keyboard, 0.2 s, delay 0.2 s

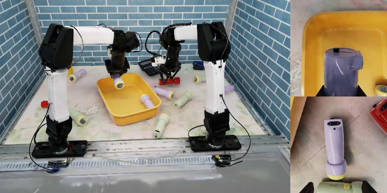R 119 556 959, -10 99 7, 62 1 78, 61. L -137 507 912, -18 88 43, 92 0 39, 36. Camera 664, 0 57 82, 100 -1 0

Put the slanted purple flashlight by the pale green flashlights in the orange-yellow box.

R> a10 f31 w5 q1 L> a17 f26 w9 k9 q1 j2 x36
